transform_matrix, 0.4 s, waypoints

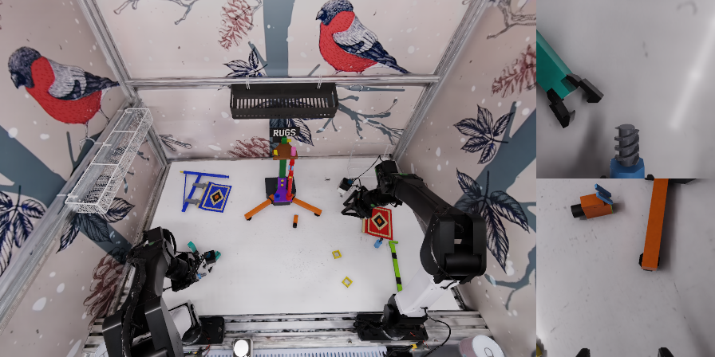R 357 -221 131, 20 59 -78, 92 -39 -5, 35. L 150 310 54, 10 -28 -96, -94 -34 0, 16. Camera -126 65 876, 65 -1 -76, -2 -100 -1
right matrix: 0.336 0.920 0.201 0.357 0.710 -0.388 0.588 -0.221 0.619 -0.055 -0.784 0.131; gripper: 0.035
left matrix: 0.321 -0.941 0.103 0.150 -0.900 -0.337 -0.277 0.310 0.296 -0.003 -0.955 0.054; gripper: 0.016

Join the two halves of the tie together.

right matrix: 0.444 0.891 0.090 0.302 0.857 -0.452 0.249 -0.298 0.262 -0.033 -0.964 0.116; gripper: 0.036
left matrix: 0.324 -0.941 0.103 0.150 -0.899 -0.340 -0.276 0.310 0.295 -0.004 -0.956 0.054; gripper: 0.000
